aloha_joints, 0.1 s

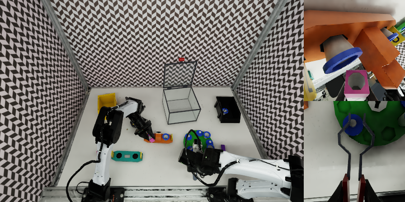R joints 66 70 41 -55 18 69, 127 -145 82, 32 -4 -95, -7 -100 2, 27. L joints -20 127 91 -79 48 -18, 272 72 76, -53 -59 -61, 32 -80 51, 23. Camera -117 62 886, 63 1 -77, 0 -100 -1
[-0.352, 2.209, 1.592, -1.379, 0.831, -0.307, 0.24, 1.153, 1.216, 0.723, -0.961, 0.306, 1.207, 0.29]

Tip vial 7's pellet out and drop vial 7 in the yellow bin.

[-0.353, 2.215, 1.592, -1.402, 0.833, -0.308, 0.18, 1.153, 1.216, 0.723, -0.961, 0.306, 1.207, 0.29]
